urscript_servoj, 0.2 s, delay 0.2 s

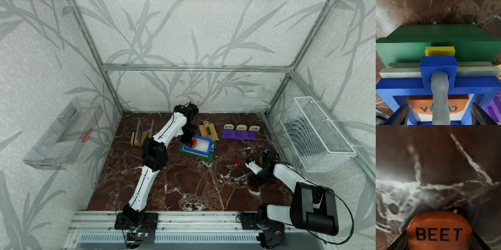R joints -11 76 33 -42 -3 -37, 195 -328 15, 10 5 -99, 45 -89 0, 63. L joints -29 138 139 -86 12 -103, 395 34 126, -5 -23 -97, 96 -29 2, 72. Camera -115 62 886, 64 -1 -77, 0 -100 1
servoj([-0.1833, 1.3287, 0.5759, -0.7266, -0.0593, -0.6504]) # right
rq_move(85) # right
servoj([-0.5003, 2.4118, 2.4242, -1.4986, 0.2049, -1.8045]) # left
rq_move(60) # left

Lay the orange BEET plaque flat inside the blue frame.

servoj([-0.1708, 1.2714, 0.6830, -0.9668, -0.0598, -0.6149]) # right
rq_move(193) # right
servoj([-0.4964, 2.3866, 2.4893, -1.5521, 0.2014, -1.7218]) # left
rq_move(62) # left
